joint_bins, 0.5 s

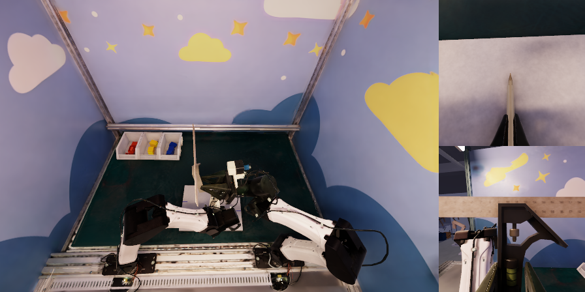R joints 43 64 36 58 -47 26, 143 -6 383, -6 94 34, 100 8 -6, 27. L joints -74 113 64 -21 -44 -63, 218 -39 28, 74 -2 -67, -5 -100 -2, 7. Camera -156 -26 891, 67 -5 -74, -4 -100 3

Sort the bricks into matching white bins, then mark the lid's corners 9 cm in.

133 124 126 129 133 129 0 128 129 128 130 128 128 0
